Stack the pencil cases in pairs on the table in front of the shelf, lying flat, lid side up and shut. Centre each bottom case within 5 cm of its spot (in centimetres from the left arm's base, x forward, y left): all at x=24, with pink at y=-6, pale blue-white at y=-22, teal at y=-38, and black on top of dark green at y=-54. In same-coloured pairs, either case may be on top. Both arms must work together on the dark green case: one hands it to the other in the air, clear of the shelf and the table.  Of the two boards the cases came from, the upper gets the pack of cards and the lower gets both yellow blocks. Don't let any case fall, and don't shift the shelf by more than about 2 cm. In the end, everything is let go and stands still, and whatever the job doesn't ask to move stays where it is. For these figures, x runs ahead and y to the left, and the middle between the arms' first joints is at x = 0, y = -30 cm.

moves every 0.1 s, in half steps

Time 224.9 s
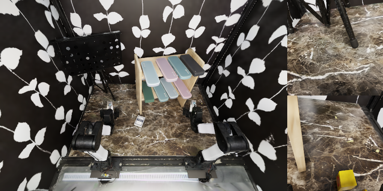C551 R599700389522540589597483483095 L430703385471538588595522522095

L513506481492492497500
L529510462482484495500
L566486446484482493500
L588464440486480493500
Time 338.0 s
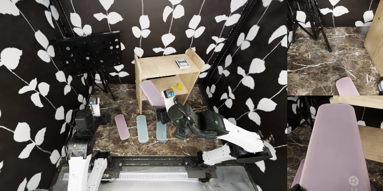C551 R518618336456539581588502547073 L440643345497544590600501503090

R425586481497508514490
R420592493497510512490
R418594498499510512490
R420592502501512512490
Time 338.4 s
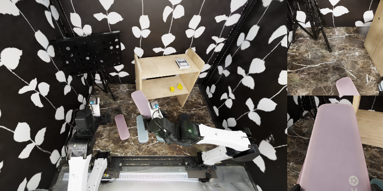C551 R505636335458542580589503545073 L440643345497544590600501503090

R421590507503512514490
R417594510503514514490
R417602510503512514490
R413610512503512512490
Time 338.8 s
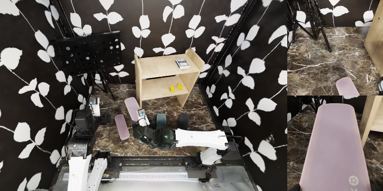C551 R491656336461543582591504542073 L440643345497544590600501503090

R415614512505510512490
R415616514505510510490
R419618514505508510490
R421620517505508510490
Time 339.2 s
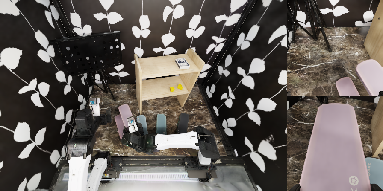C551 R477679338463543582592503540073 L440643345497544590600501503090

R425618517505506508490
R429608517505504508490
R431596517505504508490
R445570514505504508490
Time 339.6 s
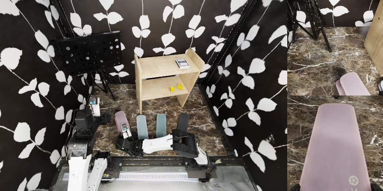C551 R467703339464544582592501540073 L440643345497544590600501503090

R459556513504504504490
R479524511504504502490
R487502509504504502490
R496490506504502502490
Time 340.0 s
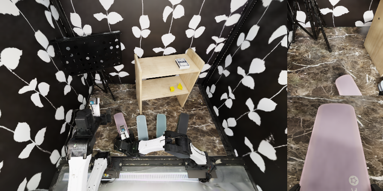C551 R463709340464544582592501540073 L440643345497544590600501503090

R496488506
R498492506
R500494506
R500494504
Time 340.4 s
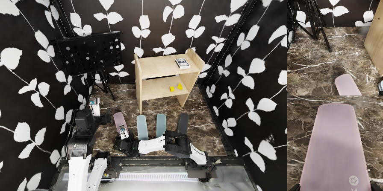C551 R463708340463543582592502540073 L440643345497544590600501503090

R500496504
hold
hold
R504502502
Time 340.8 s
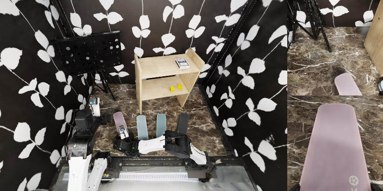C551 R463707341464542583592502540073 L440643345497544590600501503090

R504504500
R502504500
hold
hold
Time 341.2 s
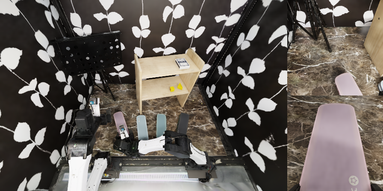C551 R463708341464542583592501539073 L440643345497544590600501503090

hold
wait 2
R498506500502500504490
R494512500502500506490
R496524500
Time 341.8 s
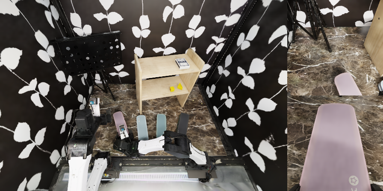C551 R462708341463541584592503539073 L440643345497544590600501503090

R502534498
R506530496500500496490
R510526497
R510518497500500496517
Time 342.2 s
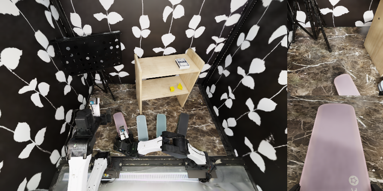C551 R462711341463541584592503539073 L440643345497544590600501503090

R510514497500500496517
R508512497500498496516
R508516495498498494500
R510518495498498494500
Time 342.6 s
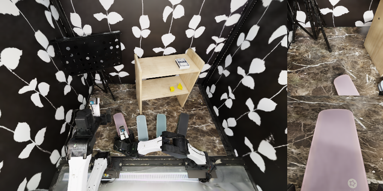C551 R462711341463540584592504538089 L440643345497544590600501503090

R510518495498498494500
R514498497497498488500
R516472499497496484500
R508426505497496486500
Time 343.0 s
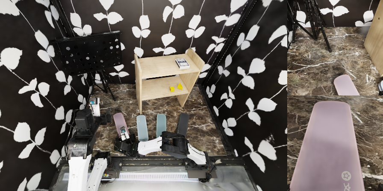C551 R464714341466543584592497539089 L440643345497544590600501503090

R499376510498496494500
R483346519499498510500
R472340522501500520500
R481388513499498516500
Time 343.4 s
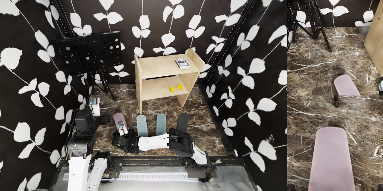C551 R462696344466541585593499538089 L440643345497544590600501503090

R492438503497498508500
R500470498
R498472498
R496470498498496504500
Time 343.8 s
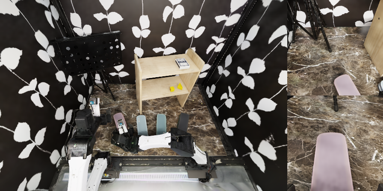C551 R462694344466541585593499538089 L440643345497544590600501503090

R494468498498496506500
R494468498498496506500
R494468500498498506500
R494474500
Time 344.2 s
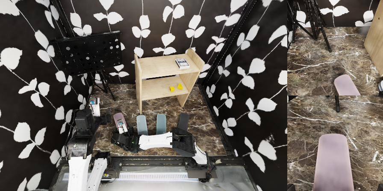C551 R462691344464542584592500539089 L440643345497544590600501503090

R496486502
hold
R502506500
R502506500
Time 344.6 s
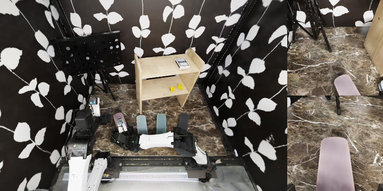C551 R461690344464542583592501539089 L440643345497544590600501503090

R500506500
R500504500
R500504500
R500504500
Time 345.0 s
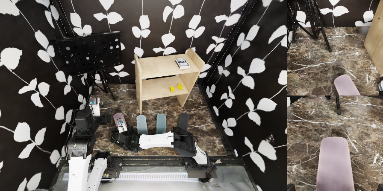C551 R462690344464542583592501539089 L440643345497544590600501503090

R500504500
R500504500
R500504500
R500504500
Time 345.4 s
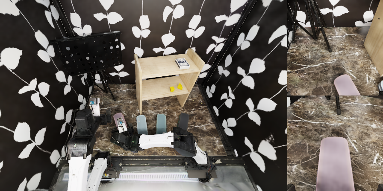C551 R462690344464542583592501539089 L440643345497544590600501503090

R500504500
R500504500
R500504500
R500504500
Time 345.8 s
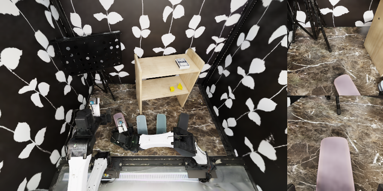C551 R462690344464542583592501539089 L440643345497544590600501503090

R500504500
done
